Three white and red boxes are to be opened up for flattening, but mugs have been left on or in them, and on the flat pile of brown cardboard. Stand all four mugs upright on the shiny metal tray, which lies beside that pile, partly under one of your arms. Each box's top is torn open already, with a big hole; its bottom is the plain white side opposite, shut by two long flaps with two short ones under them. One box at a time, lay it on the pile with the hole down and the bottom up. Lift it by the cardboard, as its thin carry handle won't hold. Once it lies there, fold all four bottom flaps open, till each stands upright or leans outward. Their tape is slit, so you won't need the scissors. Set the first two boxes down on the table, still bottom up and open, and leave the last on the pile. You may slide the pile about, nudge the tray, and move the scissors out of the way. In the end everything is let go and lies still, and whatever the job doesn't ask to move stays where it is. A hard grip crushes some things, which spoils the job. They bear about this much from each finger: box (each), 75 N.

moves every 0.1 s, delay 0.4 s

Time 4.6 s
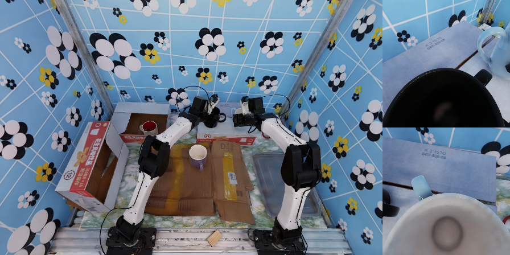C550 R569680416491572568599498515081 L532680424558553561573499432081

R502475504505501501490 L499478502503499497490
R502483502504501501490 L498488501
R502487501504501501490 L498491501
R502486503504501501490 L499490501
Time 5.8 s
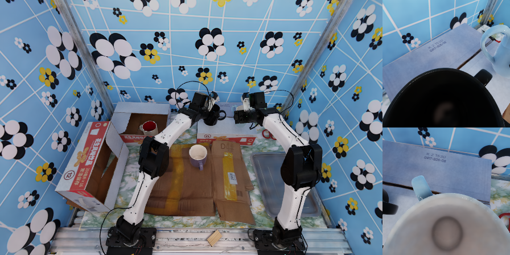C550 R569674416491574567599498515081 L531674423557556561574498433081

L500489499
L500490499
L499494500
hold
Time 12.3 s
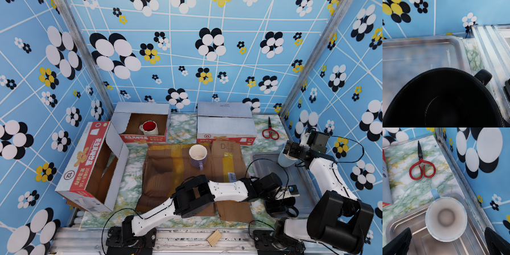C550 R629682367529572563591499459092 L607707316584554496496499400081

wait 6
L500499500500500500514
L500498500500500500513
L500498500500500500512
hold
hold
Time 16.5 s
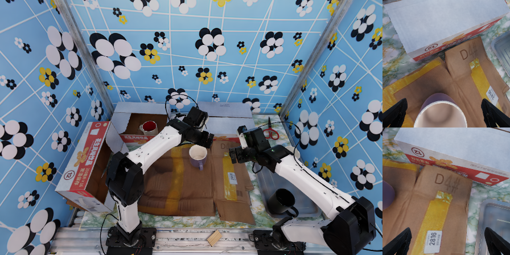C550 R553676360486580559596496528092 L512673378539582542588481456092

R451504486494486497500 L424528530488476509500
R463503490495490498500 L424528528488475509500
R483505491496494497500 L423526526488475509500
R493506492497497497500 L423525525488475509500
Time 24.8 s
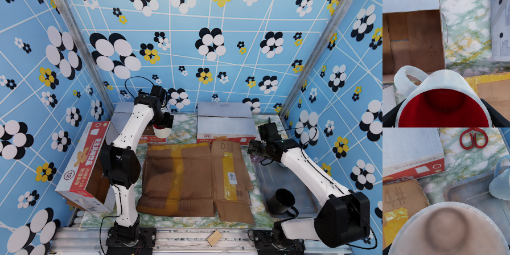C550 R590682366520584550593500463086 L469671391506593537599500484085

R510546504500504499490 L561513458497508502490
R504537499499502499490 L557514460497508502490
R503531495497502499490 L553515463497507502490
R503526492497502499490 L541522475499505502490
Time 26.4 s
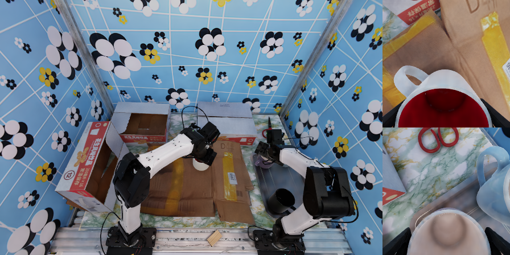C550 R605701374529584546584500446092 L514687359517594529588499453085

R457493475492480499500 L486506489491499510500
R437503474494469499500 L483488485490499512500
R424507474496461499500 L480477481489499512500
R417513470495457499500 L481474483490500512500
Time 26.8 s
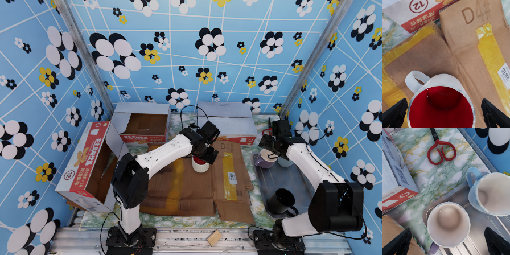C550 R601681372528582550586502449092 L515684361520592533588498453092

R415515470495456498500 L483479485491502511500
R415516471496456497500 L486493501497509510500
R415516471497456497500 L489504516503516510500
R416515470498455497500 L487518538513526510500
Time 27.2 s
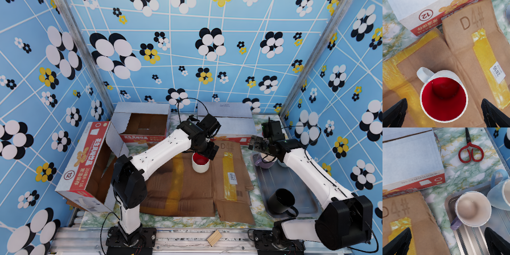C550 R579675367510579561598503480092 L514669360520592534588498453092

R417515471499455496500 L487519556522534508500
R421516472498457496500 L484523562526539508500
R424516474498459495500 L486521563528542507500
R443514480497469496500 L492524562528543506500
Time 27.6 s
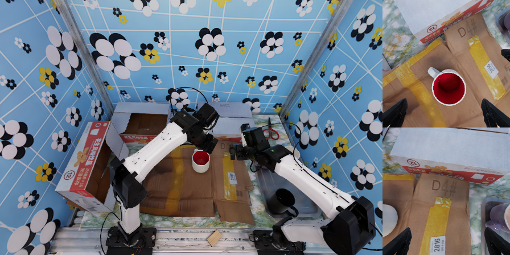C550 R551674361483576563597502524092 L511660364523589539583504444092

R459514483496478496500 L496528560527544506500
R479516487495487496500 L502534559526544506500
R490518489494492496500 L507542560525543506500
R496519489494494496500 L512558559522543507500
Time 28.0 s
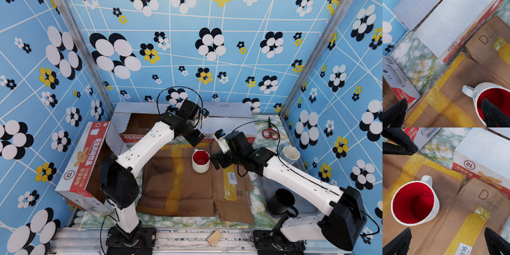C550 R527674355462574555580498559092 L501665384531579553562526426092

R498519490494495496500 L515569557520543507500
R498519490494495496500 L515569551517540506500
R498519490494495496500 L515560548517538504500
R499518490494496496500 L511547538510527501500
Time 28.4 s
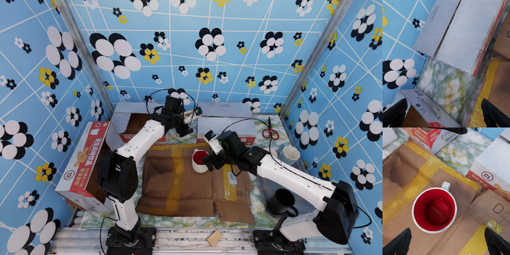C550 R522673354458574553576497565092 L497669404547564560532551420092

R500514491495497497500 L507542528504517500500
R502511493496498498500 L506537511498510499500
R503508496497500498500 L506535501495508499500
R503507497 L506534496493506499500
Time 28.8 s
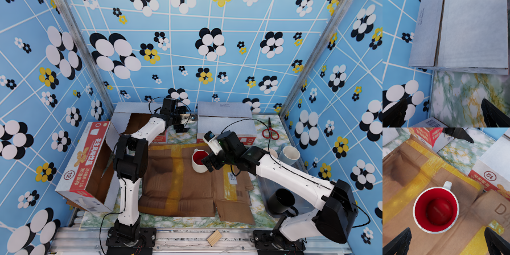C550 R521675353457575550574497567092 L497685422561558554504566425092

R503505499 L505534496492505499500
R502503500 L504536495492504499500
R501501500 L504537495491504499500
L503535495492504500500
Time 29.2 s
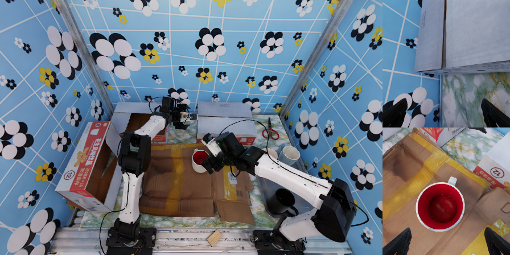C550 R521677352458577547573498568092 L498685426564555554500570429092

L501527496493502500500
L500514497496501500500
L499502498
L500498499
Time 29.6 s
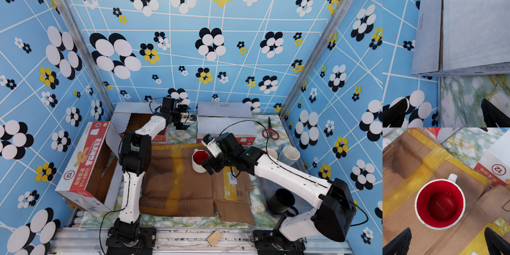C550 R522678351458578546573498568092 L499690426566556550499567426092

hold
hold
hold
hold
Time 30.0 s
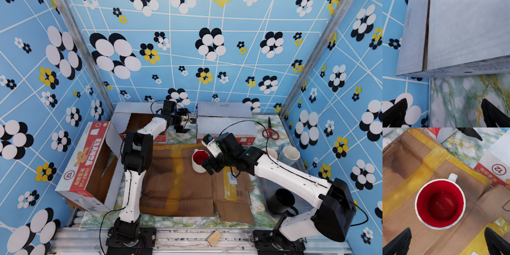C550 R522678351458578546573498569092 L499694425566558547498565424092

hold
R495505503501499501500
R489509505502498502500
R481518509503497503500
R474523513503497504500
R473525518503498504500
R474524521503498504500
R480518518503499504500
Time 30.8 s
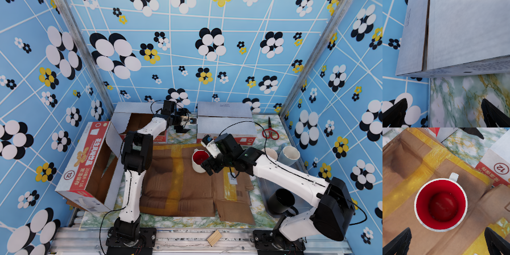C550 R520681352458579546573499569092 L499694425566558547498565424092

R484514514502499503500
R489506510502499503500
R491503507501499502500
R493500505
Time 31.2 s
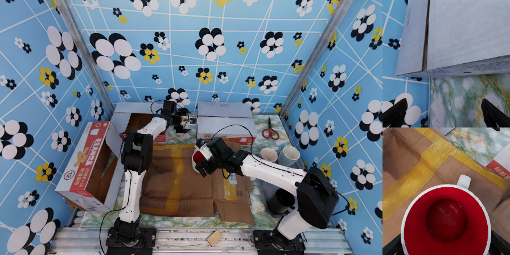C550 R514693356458579544572499570092 L499694425566558547498565424092

R494498505
R494496505502499502460
R494495504502499502460
R495494504502500502460
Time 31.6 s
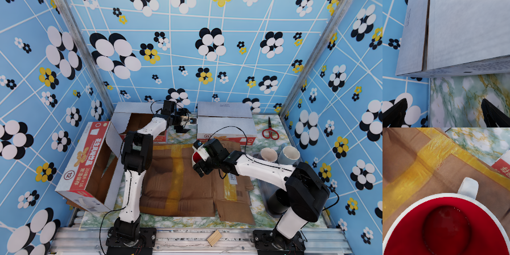C550 R513697357459580544572498570092 L499694425566558547498565424092

R496493504502500502460
R499486501500500501460
R501479499499500499490
R500468500500499501490
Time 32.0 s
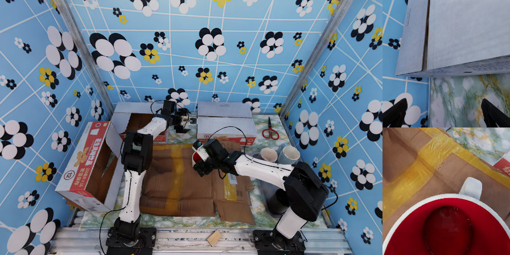C550 R512697357458580544571499570084 L499694425566558547498565424092

R498458503503500503490
R496460505504500504490
R494461507506500506490
R492462509507500507490
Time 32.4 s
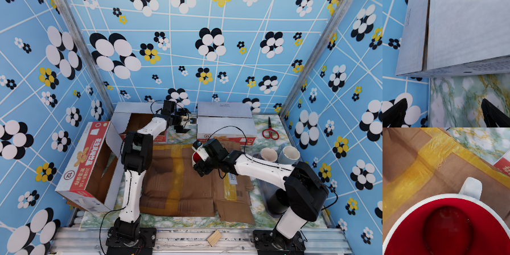C550 R513696356460582542571499570084 L499694425566558547498565424092

R491462510508500508490
R490461510508500508490
R490461510508500508490
R490462511509500509490
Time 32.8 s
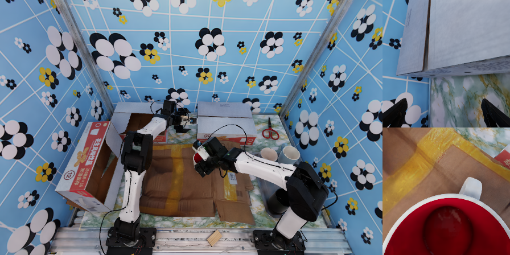C550 R514696355463584539571499570084 L499694425566558548498565424092

R489465512509500509490
R489473511508500508490
R491484510506500506490
R494495506503500503490
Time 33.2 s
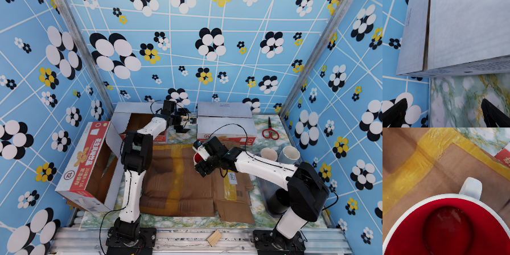C550 R515693355463584539571499570084 L499694425566558548498565424092

R497501503
R499502502
R499503502
R499503501
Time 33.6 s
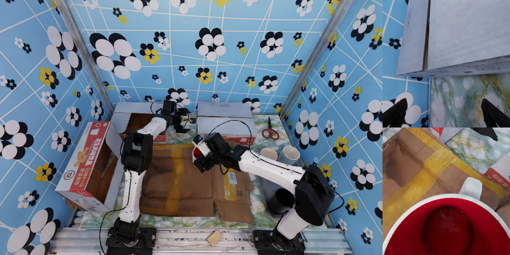C550 R512686357458579544571499570084 L499694425566558548498565424092

R500503501
R500504500
R500504500
R500504500
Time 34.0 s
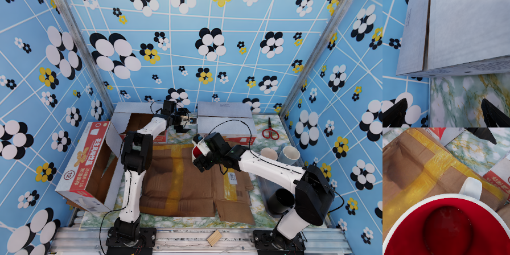C550 R512685357457578545571499570084 L499694425566558548498565424092

R500504500
R500504500
R511502499499503499490
R522500498499507499490
R545496493499514498490
R567492489498521498490
R584484486499525497490
R590481485499527497490
R590484482498527496490
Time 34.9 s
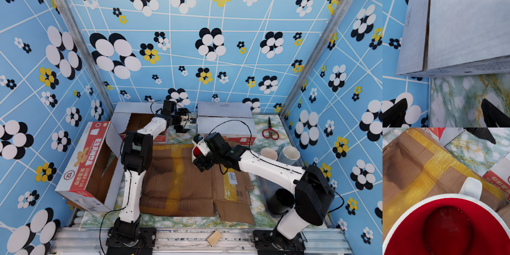C550 R514686357459579545573500568084 L499694425566558548498565424092

R589492478496526495490
R588498476494525495490
R586500475493524495490
R584501476493523495490
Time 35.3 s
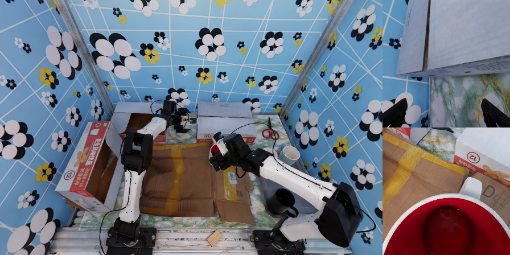C550 R538677355470577557588500547084 L499694425566558548498565424092

R580502477494522496490
R576505478495520496490
R572509478495518497490
R567513480495516498490
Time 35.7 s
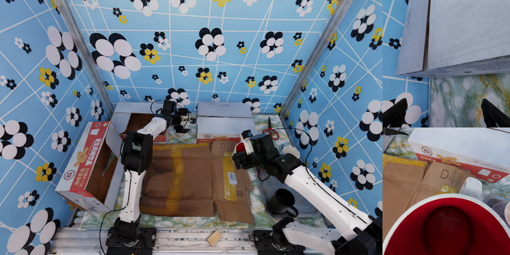C550 R564671352486576563598500522084 L499694425566558548498565424092

R563516483496515499490
R560522487497514499490
R558526490499513499490
R556533495502512499490
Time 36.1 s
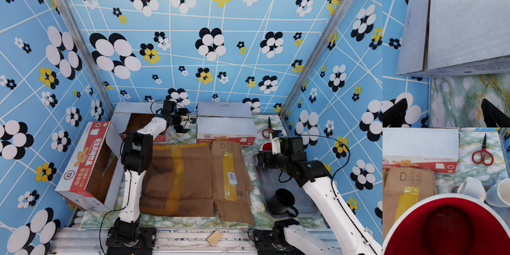C550 R587668350502575566600500497084 L499694425566558548498565424092

R555537501505512498490
R553545504505511497490
R552549506506511497490
R541550505505508497490
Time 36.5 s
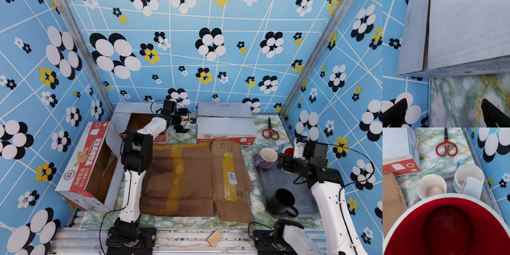C550 R613675345521577561595498470084 L499694425566558548498565424092

R531547505505506497490
R515540505504502498490
R506536505504499499490
R499529501502498500490
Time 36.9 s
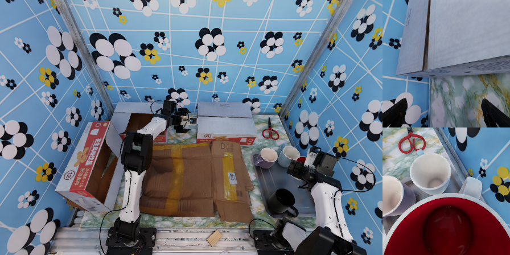C550 R631692343532577556588498453084 L499694425566558548498565424092

R496525498500498501490
R495521496499498502490
R494520495498498502490
R493517495498498502514
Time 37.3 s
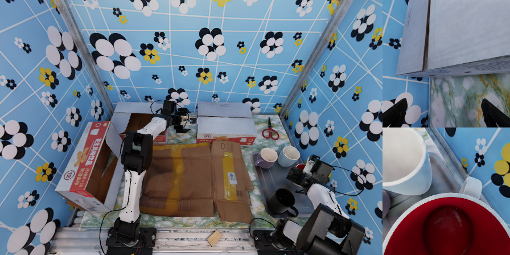C550 R634705343534577555587498450084 L499694425566558548498565424092

R493514495498498502509
R494510495499498502508
R490517489495498504500
R485524484492498507500
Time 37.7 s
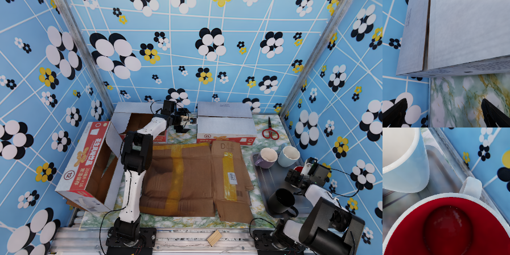C550 R634709343533577554587498450084 L499694425566558548498565424092

R484527481490498508500
R484528480490498508500
R485526481490499508500
R483518478488499509500
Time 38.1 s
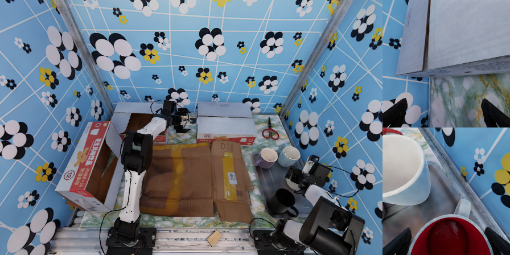C550 R637705347537570561587497450092 L499694425566558548498565424092

R483507478488500509500
R482487476489500509500
R483469477490500508500
R487456484494499505500
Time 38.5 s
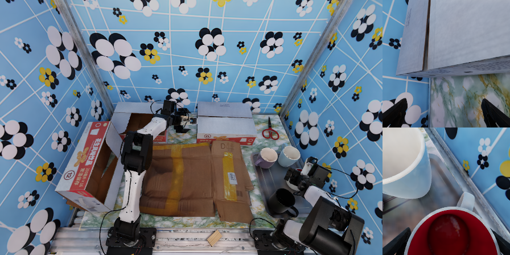C550 R634709344534574558587497451092 L499694425566558548498565424092

R490453488496498502500
R491461502499491498500
R492466514502486494500
R490472534506475488500
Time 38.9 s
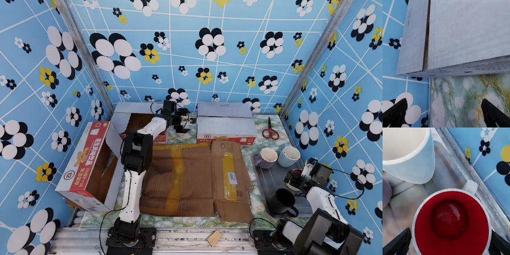C550 R631700339530579554588499452092 L499694425566558548498565424092

R488473550510467483500
R485476560511462480500
R484475564512460479500
R483474565513459479500
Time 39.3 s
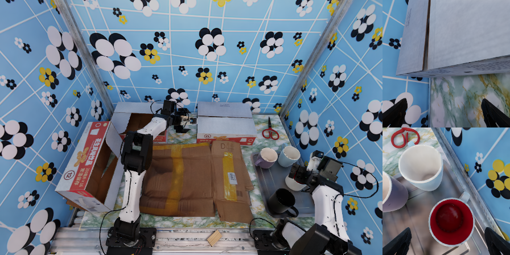C550 R629688342528576559592495462092 L499694425566558548498565424092

R482475564513459479500
R480478561513459480500
R478481559512459481500
R478484557511459482500
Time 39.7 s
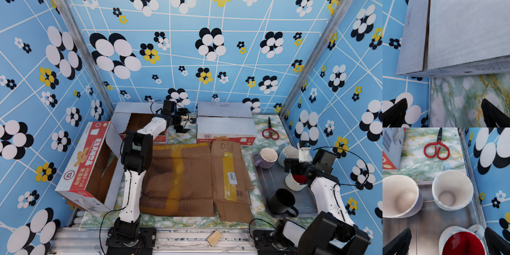C550 R624687358513569572598482498092 L499694425566558548498565424092

R477486556511458482500
R476491554510458483500
R475495551509458483500
R474501548508458484500
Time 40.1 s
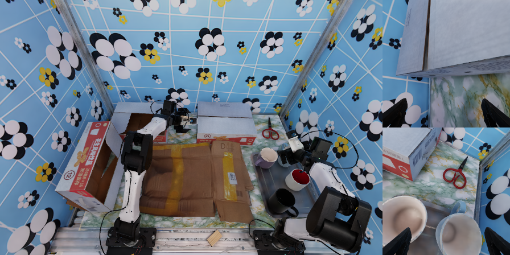C550 R619684376494562578588466534092 L499694425566558548498565424092

R472507545506458485500
R472516543505459486500
R472523540504459486500
R473531536503461488500
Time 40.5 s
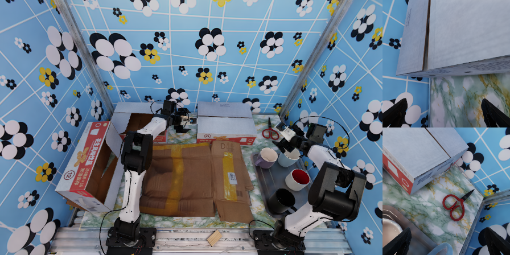C550 R615683394473557577561448560092 L499694425566558548498565424092

R475536532501464489500
R481530526500474493500
R486522522499484497500
R489512509498491500500
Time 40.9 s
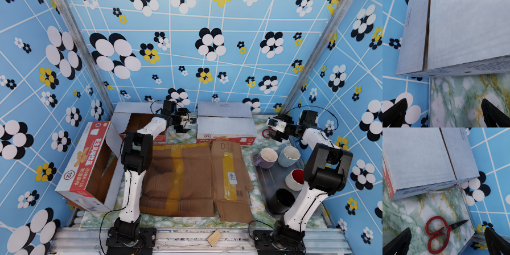C550 R610687411455558568524435572092 L499694425566558548498565424092

R491506502497495502500
R492506496496497503500
R492507496496498503500
R492507497496498503500
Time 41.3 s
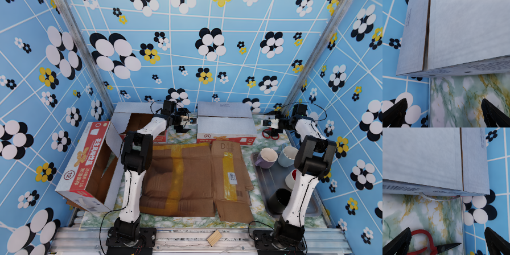C550 R608693421447560560504431572092 L499694425566558548498565424092

R493507497496498503500
R493507497496498503500
R495506498497499502500
R497504498
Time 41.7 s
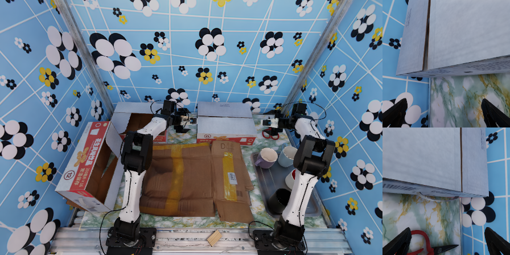C550 R607693421447560559503431572092 L499694425566558548498565424092

hold
hold
hold
hold
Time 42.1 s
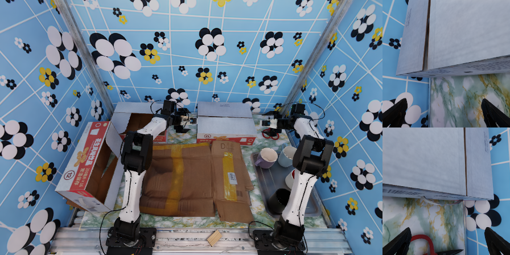C550 R606695420444561556503433575092 L499694425566558548498565424092

R497506507 L503507505
R494513513501501500500 L507514510
R489524520 L511525516500499501500
R486531523 L514535522
R486526520 L517539518
R488518516501502499500 L518535513498499501500
R492506512501503499500 L517522509
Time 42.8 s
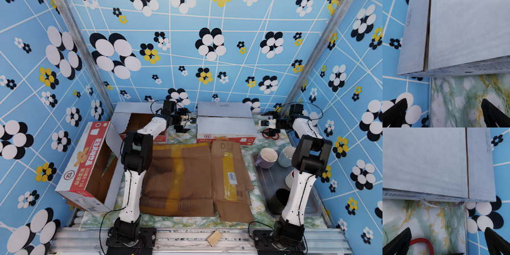C550 R604697422443560556503433575092 L499694426566558548498565424092

R493502509501504498500 L517510509
R493503505500503498500 L516506507
R492504502499503498500 L517508506
R494505500498503498500 L512512505
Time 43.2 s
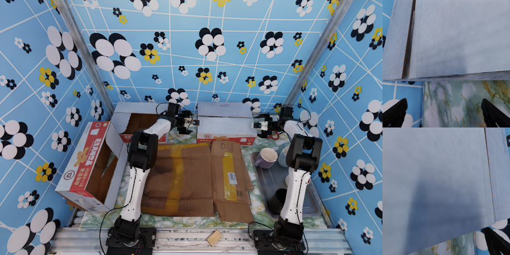C550 R597706426441560554503434575092 L504704429565560547497564423092

R495505499498503498500 L507514505
R495503499498502498500 L506515504
R495502499 L507514503
R495501499 L507515503
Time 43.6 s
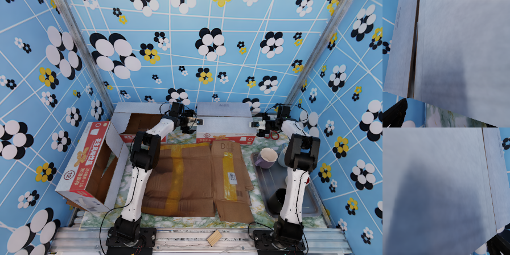C550 R595706428441559556503433574092 L508702430565559548498565424092

R495501499 L507514503
R495500498 L507514502
R496498498 L507512499
R496497498 L507511498
